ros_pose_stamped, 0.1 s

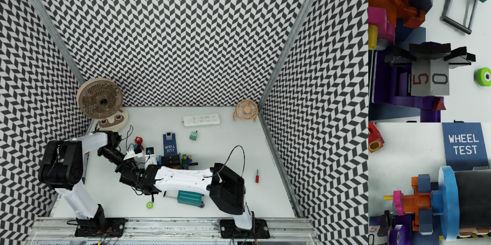R 218 82 138, 68 5 -73, 10 -99 3, 16. L 227 183 82, -29 -68 -68, -86 -12 49, 25. Camera -114 -60 871, 64 1 -77, 1 -100 -1
right_pose: {position: {x: 0.2180, y: 0.0823, z: 0.1377}, orientation: {x: -0.928, y: -0.053, z: -0.369, w: 0.005}}
right_gripper: {position: 0.0161}
left_pose: {position: {x: 0.2267, y: 0.1831, z: 0.0825}, orientation: {x: 0.742, y: -0.537, z: 0.086, w: 0.393}}
left_gripper: {position: 0.0246}

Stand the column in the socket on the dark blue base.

right_pose: {position: {x: 0.2317, y: 0.0450, z: 0.1444}, orientation: {x: -0.941, y: -0.083, z: -0.329, w: -0.021}}
right_gripper: {position: 0.0160}
left_pose: {position: {x: 0.2310, y: 0.1936, z: 0.0902}, orientation: {x: 0.744, y: -0.536, z: 0.085, w: 0.390}}
left_gripper: {position: 0.0250}
